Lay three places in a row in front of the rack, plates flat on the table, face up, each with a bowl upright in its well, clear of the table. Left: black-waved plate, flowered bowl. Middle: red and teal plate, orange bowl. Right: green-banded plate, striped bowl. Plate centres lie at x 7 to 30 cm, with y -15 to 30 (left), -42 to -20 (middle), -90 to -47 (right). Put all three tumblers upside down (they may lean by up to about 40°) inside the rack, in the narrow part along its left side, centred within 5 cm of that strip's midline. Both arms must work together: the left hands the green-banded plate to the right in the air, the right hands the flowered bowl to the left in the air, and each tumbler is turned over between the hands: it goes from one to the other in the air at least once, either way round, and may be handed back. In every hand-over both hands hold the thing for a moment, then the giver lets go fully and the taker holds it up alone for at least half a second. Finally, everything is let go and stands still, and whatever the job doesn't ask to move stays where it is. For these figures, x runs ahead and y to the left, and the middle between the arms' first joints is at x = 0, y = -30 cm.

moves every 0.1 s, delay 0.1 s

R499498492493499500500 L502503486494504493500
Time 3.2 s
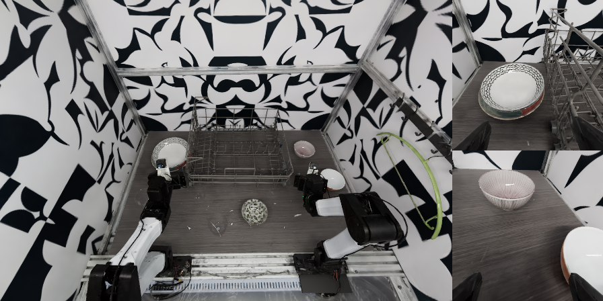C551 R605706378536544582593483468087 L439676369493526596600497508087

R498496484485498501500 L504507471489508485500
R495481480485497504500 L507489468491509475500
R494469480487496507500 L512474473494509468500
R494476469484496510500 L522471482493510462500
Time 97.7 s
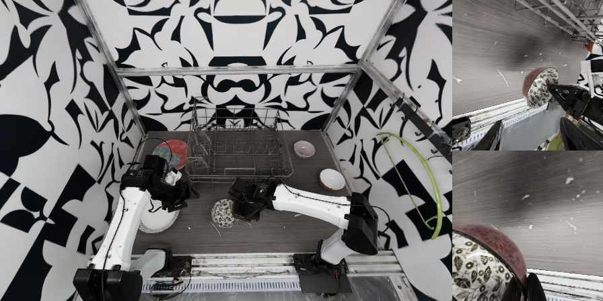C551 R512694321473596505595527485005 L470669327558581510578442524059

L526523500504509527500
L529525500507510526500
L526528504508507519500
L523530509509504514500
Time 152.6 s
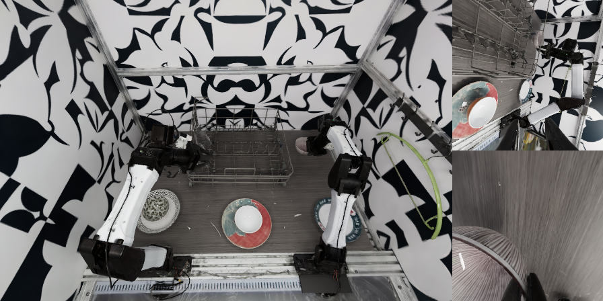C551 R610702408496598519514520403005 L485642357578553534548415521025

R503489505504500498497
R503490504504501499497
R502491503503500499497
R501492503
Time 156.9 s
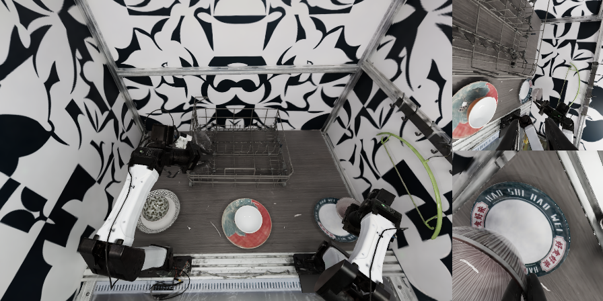C551 R620695315516596521449526418005 L485642357578553534548415521025

R497505498498500503497
R498504498498500503497
R498502499
hold
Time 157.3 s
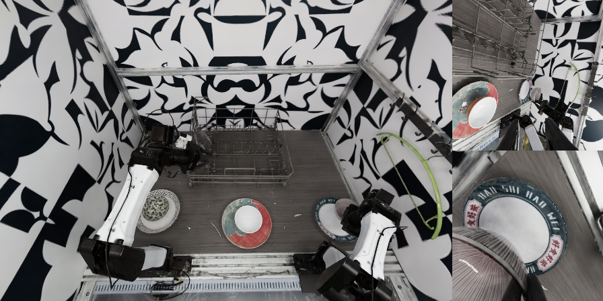C551 R619696315512597519449523417005 L485642357578553534548415521025

hold
hold
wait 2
R500511504501501498497
R500522509503501497497
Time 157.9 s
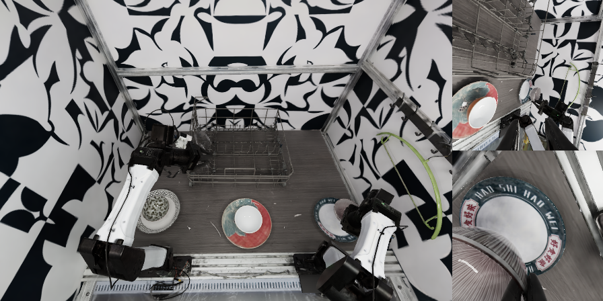C551 R619697314511598519449522417005 L485642357578553534548415521025

R499527508502501498497
R502522508503501497497
R506514509504502495497
R507512508504501495497
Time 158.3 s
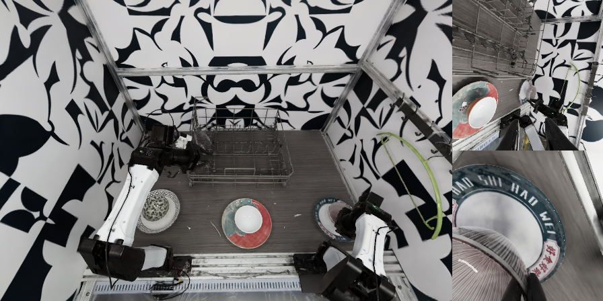C551 R616706315509598518450520416005 L485642357578553534548415521025

R505512505502501497497
R504512502501502497497
R504508502
R504505501
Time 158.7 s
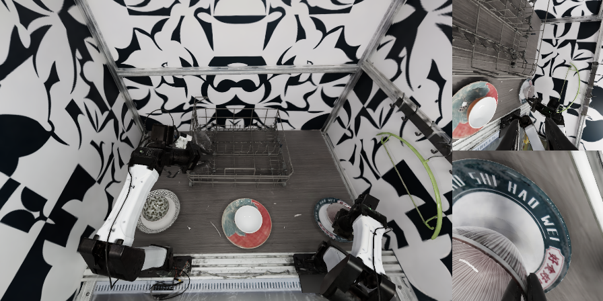C551 R616710315510598519449521416005 L485642357578553534548415521025

R504502501
R503502500
R503502500
R503502500
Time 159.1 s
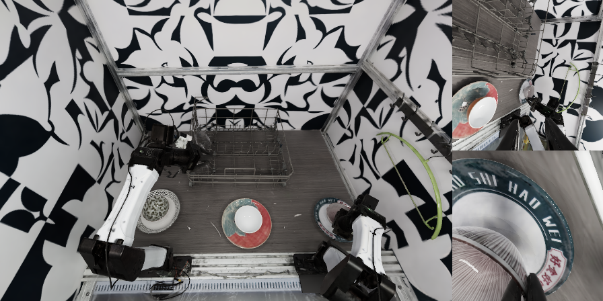C551 R616710316510598519449522417005 L485642357578553534548415521025

R503502499
R502502499
R501502498
R501502498
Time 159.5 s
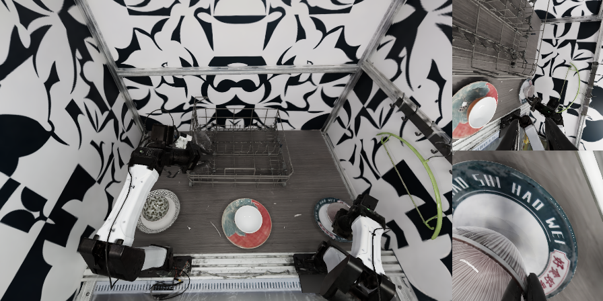C551 R617710316512597520449524417005 L485642357578553534548415521025

R498500497498500501514
R496499496498499502509
R494497496498499503516
R491494496499498504508
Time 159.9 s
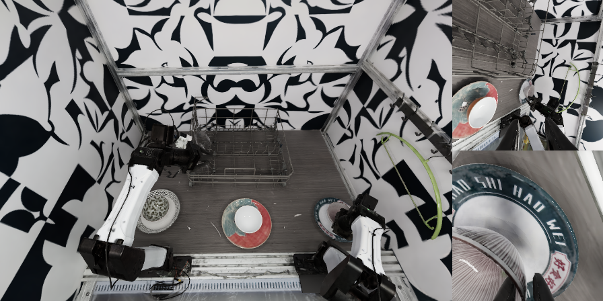C551 R617710316513597520449524417016 L485642357578553534548415521025

R487496490496499507507
R483496486494498508500
R483484485495499508500
R484471486497499507500
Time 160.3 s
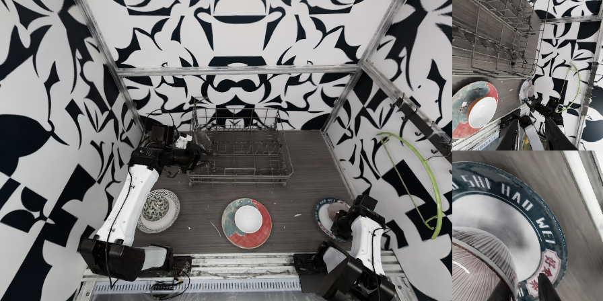C551 R615710314510598517448520417024 L485642357578553534548415521025

R484459485498501505500
R484455484498503505500
R484454487498503504500
R484455491498502502500
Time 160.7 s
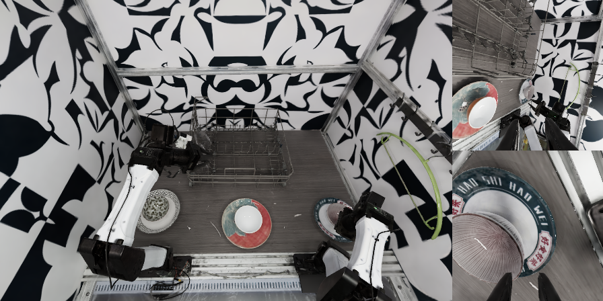C551 R614698312512598518448522418024 L485642357578553534548415521025

R486462498499500501500
R488468502500498499500
R492481499
R495490496
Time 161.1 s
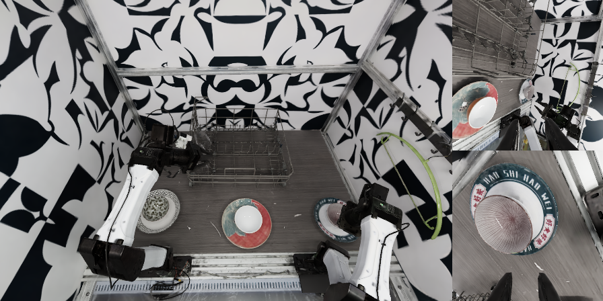C551 R611686314514597522450526417024 L485642357578553534548415521025

R496496494497502502500
R496497494498501502500
R496497495
R497497496
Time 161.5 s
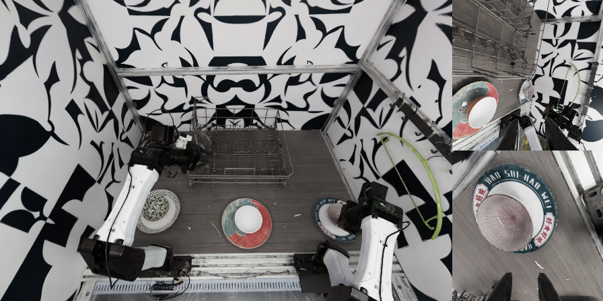C551 R611685314515597521449526418024 L485642357578553534548415521025

R497496497
R498497499
R498499499
hold
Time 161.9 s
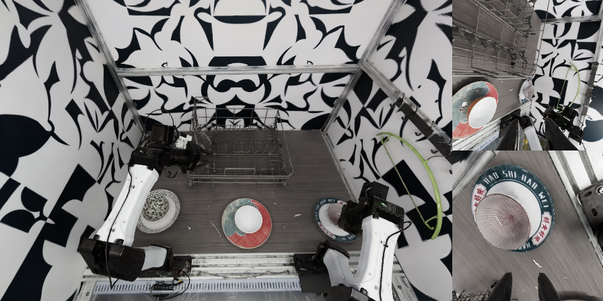C551 R611684313514597520449525417024 L485642357578553534548415521025

hold
hold
hold
hold
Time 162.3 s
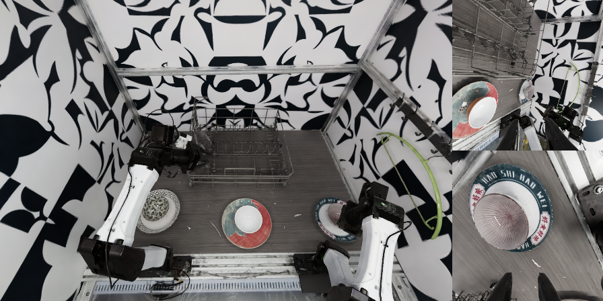C551 R610684312513597520449524417024 L485642357578553534548415521025

hold
hold
hold
hold
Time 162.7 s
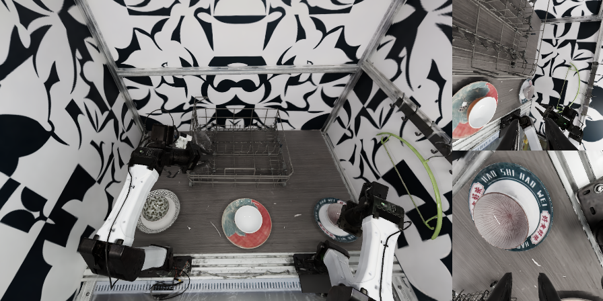C551 R610684313513597520449524417024 L485642357578553534548415521025

hold
hold
hold
hold
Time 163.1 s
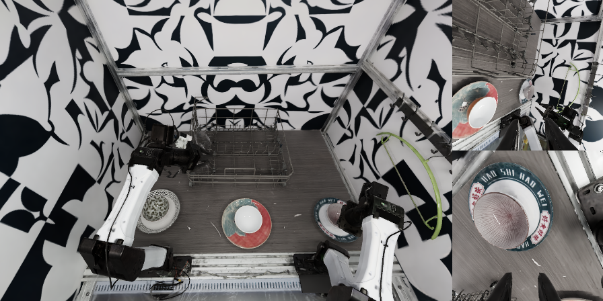C551 R610684313513597520449524417024 L485642357578553534548415521025

hold
hold
hold
hold
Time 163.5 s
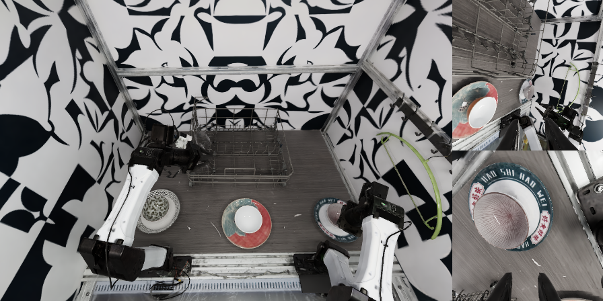C551 R610684313513597520449524417024 L485642357578553534548415521025

done
